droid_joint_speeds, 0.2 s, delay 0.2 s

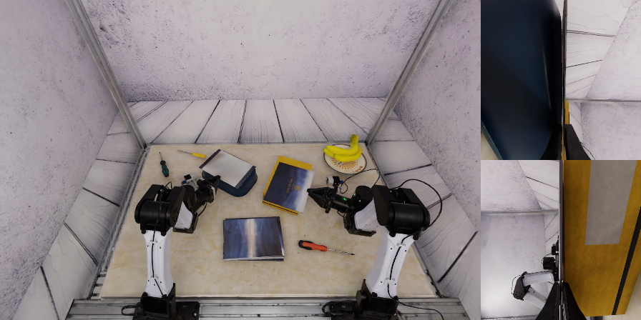R joints -8 122 39 77 -71 87, 395 -201 92, 46 89 -4, -4 -2 -100, 2. L joints -7 127 43 79 26 -88, 477 169 77, 83 -55 -7, 5 -4 100, 1. Camera -130 58 880, 66 1 -75, 0 -100 -2

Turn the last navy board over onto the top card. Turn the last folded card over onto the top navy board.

[0.40, -1.17, -0.26, -1.49, 0.61, -1.32, 1.00, -0.06, -1.07, -0.26, -1.20, -0.26, 1.19, 1.00]
